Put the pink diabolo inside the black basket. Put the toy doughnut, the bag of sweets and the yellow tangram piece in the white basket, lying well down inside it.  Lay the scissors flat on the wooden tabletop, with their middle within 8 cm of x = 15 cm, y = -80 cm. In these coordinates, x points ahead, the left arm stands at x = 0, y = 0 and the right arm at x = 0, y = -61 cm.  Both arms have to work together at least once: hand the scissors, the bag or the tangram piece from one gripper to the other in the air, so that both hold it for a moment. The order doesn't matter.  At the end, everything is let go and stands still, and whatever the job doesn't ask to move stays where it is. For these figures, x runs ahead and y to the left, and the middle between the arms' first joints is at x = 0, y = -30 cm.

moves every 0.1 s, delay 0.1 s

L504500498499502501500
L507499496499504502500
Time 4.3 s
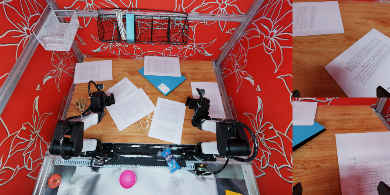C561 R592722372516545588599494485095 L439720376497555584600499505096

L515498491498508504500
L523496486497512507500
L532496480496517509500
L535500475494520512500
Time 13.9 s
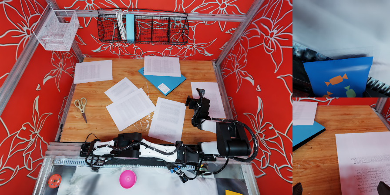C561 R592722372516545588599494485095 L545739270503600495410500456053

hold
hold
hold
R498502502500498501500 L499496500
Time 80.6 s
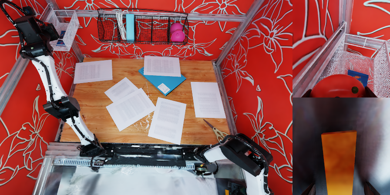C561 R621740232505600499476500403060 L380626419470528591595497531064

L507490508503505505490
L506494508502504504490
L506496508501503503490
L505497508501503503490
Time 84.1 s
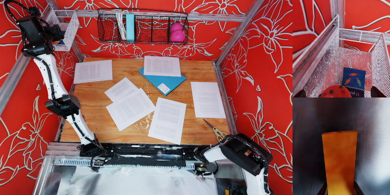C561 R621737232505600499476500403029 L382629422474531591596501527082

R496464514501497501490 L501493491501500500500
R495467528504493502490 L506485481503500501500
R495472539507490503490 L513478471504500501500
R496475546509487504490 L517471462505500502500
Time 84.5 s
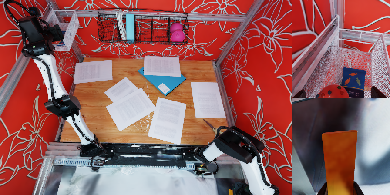C561 R621726236506600498479500402029 L383629420474532591596501527082

R497479549510485504490 L520467457507500502500
R499480550510484503490 L522462455508500504500
R499486538508488502490 L518461465509500504500
R499487538509488501490 L519459467511501505500
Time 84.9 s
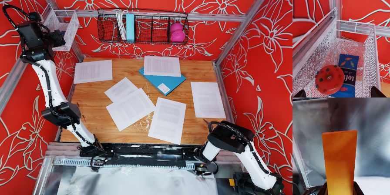C561 R621721249503600506495506400029 L388627408475533591596500527082

R499487541509487501490 L521465467510501504500
R500489534508489501490 L518475473507501503500
R499488538509488501490 L524474474509504501500
R498488541510488501490 L529477474509507499500
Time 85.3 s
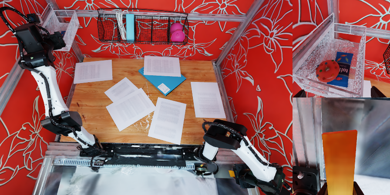C561 R622718258500599512506512401029 L393623401476530592597499526082

R499490534508490501490 L524482479507507499500
R497490537510489501490 L530483481509510498500
R496490540511489501490 L536488483509513496500
R494490549512486502490 L544495481509517494500
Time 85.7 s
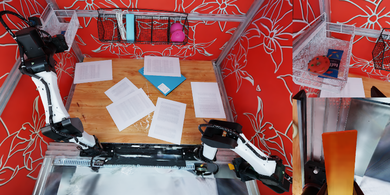C561 R622716267498598518520518404029 L400626396486531594598492518082

R491489552513485502490 L548492481510519493500
R487491552513486503490 L548489481512520493500
R484493552514487504490 L548489481512521492500
R481495552514487505490 L549491481512521492500
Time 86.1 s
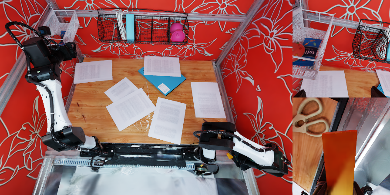C561 R622713282494597525539525412029 L413631391506530595598480500082

R477497551515487506490 L549492481512521492500
R473499549515488508490 L549492480512521492500
R471499548515488508490 L548492480512521492500
R469500547515488508490 L547492479512521492500
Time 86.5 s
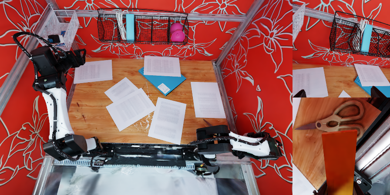C561 R617712296487593534554535423029 L427635387528525593593468481082

R468500545515488509490 L547493478512522492500
R466500543515489509490 L547494477511522492482
R467500542515489509490 L547494477511522493482
R465500541515489508490 L547494476511522493490
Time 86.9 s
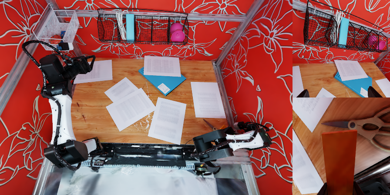C561 R608712308476588541563546438029 L440640382548518586583458462065

R465500539515489509490 L545495475510522493500
R463500537515489509490 L544497475510522493500
R462499536515489510490 L543497474509522493500
R461498534515488511490 L543499473509522494500
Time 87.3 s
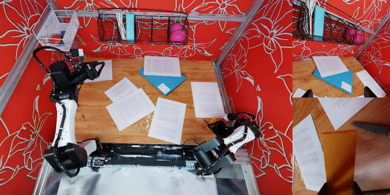C561 R597713319464582545570556455029 L453645376567510573568451445065

R460496532516488511490 L542498473508522494500
R459494530516488512490 L542499472508522494500
R458492529516487512490 L541499472507522494500
R457489528516486513490 L540501471507521495500
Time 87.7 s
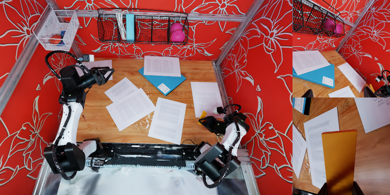C561 R585713326450573547571565475029 L466649369582505556549445432065

R456488527516486514490 L539501471506521495500
R455486524516485514490 L538503472506521495500
R455483522516485515490 L537505473505521496500
R468485517512490512490 L524502481504514497500
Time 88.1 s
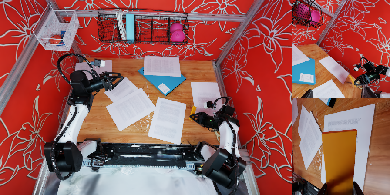C561 R572711333436562545568573496029 L479652361593499536529443423065

R468482516512490512490 L520501483504512498500
R464481515512487512490 L519501483504511498500
R468484511510488511490 L515503486504509498500
R467482511511488512490 L512504488503507498500
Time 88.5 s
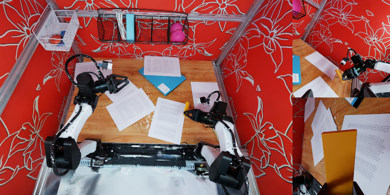C561 R562707337426553542562577512029 L486654357597497523517442421065

R465479510511487512490 L507501491503505499500
R468481508510487511490 L505499492504503499500
R466478508511486511490 L503498494504502499500
R465475510512486511490 L501499495504501500500
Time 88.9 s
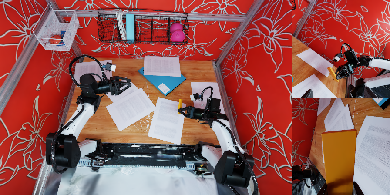C561 R555704339419545537555580523029 L488655355598496519513441420065

R468475508512487510490 L501500497503500500500
R467471509513487511490 L501500497503500500500
R465466510514486512490 L500500497503499500500
R467468508513487511490 L500500498
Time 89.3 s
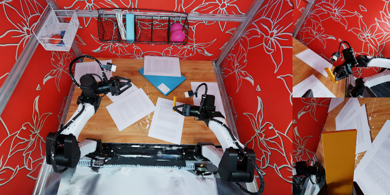C561 R545700341412537529546581535029 L488655355598496518512442420065

R466463509514487511490 L500499498
R465460510516487511490 L500496499503499500500
R467462509515487510490 L499496499503499500500
R466461509515487511490 L499496499
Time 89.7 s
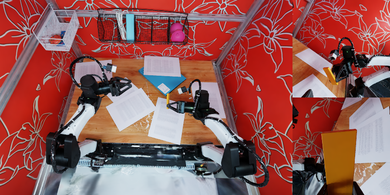C561 R535693343407529521536581547029 L488655354598496518512442419065

R465460508516487512490 L499498500
R468463506515488511490
R466462505516488512490
R464459505517488512490
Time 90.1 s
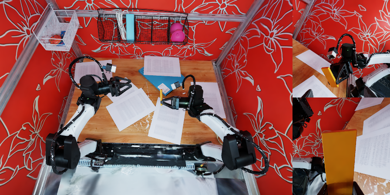C561 R526687346403521514525579556029 L488655354598496518513444418065

R468463504515489511490
R467461504516489512490
R466461504516489513490
R469465502515489512490
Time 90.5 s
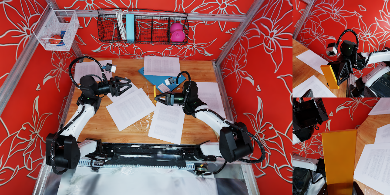C561 R515680348401512506513575565029 L488655354598496518513444418065

R471467501515490512490
R475469499515491511490
R477470499514492511490
R480473498513493510490
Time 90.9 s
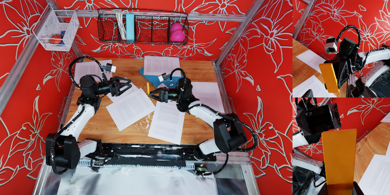C561 R507675349400505498502570572029 L488655354598496518513444418065

R483476498512494509490
R486479498511495508490
R488481498510495507490
R490484497508496506490
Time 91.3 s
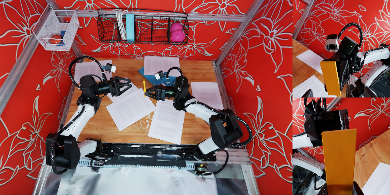C561 R503671350400500495496565576029 L488655354598496518513444418065

R490485497508496505490
R490485497508496505490
R489485497508496506490
R491488498507497505490
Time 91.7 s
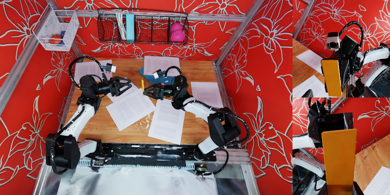C561 R501669350400499492493563577029 L488655354598496518513444418065

R494490497506498504490
R496490497506498504490
R496489498506498504490
R496489498506498504490
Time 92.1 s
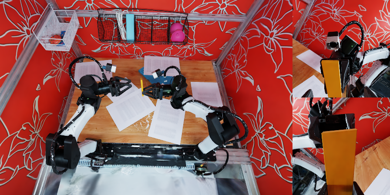C561 R500669350400498491492562578029 L488655354598496518513444418065

R496490498505499504490
R497493498504499503490
R498495498503499502490
R499498500
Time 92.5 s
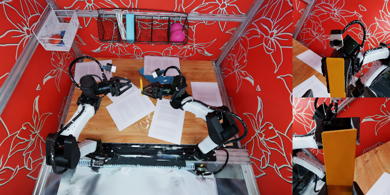C561 R499667349401496490489559580029 L488655354598496518513444418065

hold
hold
hold
hold
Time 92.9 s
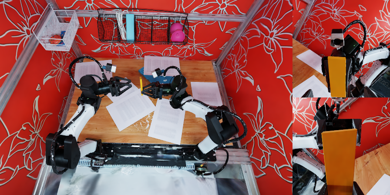C561 R499667349401495490489558581029 L488655354598496518513444418065

L504499501
L507498503
L514497506
L519495508
L516492508
L513490508503497500500
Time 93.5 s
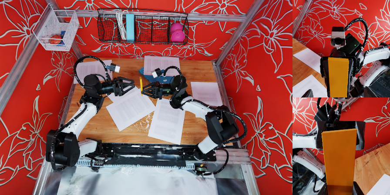C561 R499667349401495490489558581029 L493656355599496516511441420065

L511490508503497500500
L512491507503498500500
L511492507503498500500
L508493506503498500500
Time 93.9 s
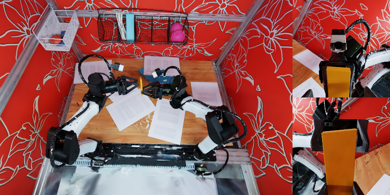C561 R499667349401495490489558581029 L497655356598496517512442420065

L508492505503498500500
L508491505503498500500
L509490505503499500500
L506491504503499500500
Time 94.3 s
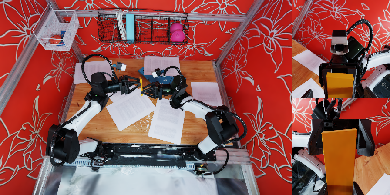C561 R499667349401495490489558581029 L500655357598497518513442420065

L504492503503499500500
L502492502503499500500
L501492502503499500500
L501492502503499500500
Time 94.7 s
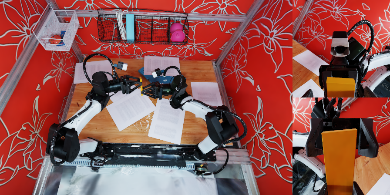C561 R499667349401495490489558581029 L500656357598497518513442420065

L501491501503499500500
L501492501503499500500
L500495500
hold
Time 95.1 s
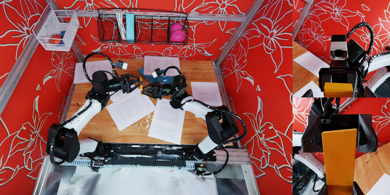C561 R499667349401495490489558581029 L501654358598497519514444419065

hold
hold
L500498499
L500498499
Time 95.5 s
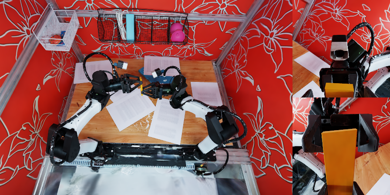C561 R499667349401495490489558581029 L501654358598497519514443419065

L500498499
L500498499
L500498499
L500498499
L500498499
L500498499501501499460
L500498499501501499460
L500498499501500499469
L499499499500500500486
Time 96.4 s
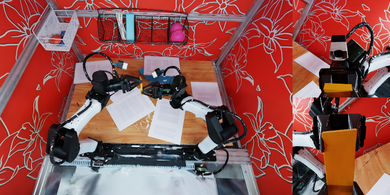C561 R499667349401495490489558581029 L501654358598497519514444419030

L499499499500500500486
L500499499500500500486
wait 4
R501500500500500500532
R501500500500500500532
